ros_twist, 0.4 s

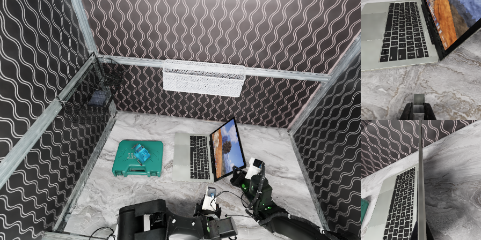R 359 -160 128, 90 28 -34, 6 -84 -54, 3. L 236 -40 58, 88 -3 -48, -5 -100 -2, 13. Camera -60 76 876, 67 5 -74, 11 -99 3

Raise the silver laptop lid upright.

right_twist: {linear: {x: 0.025, y: -0.019, z: 0.046}, angular: {x: -0.01, y: -0.14, z: -0.11}}
right_gripper: {position: 0.000}
left_twist: {linear: {x: 0.000, y: 0.000, z: 0.000}, angular: {x: 0.00, y: 0.00, z: 0.00}}
left_gripper: {position: 0.007}
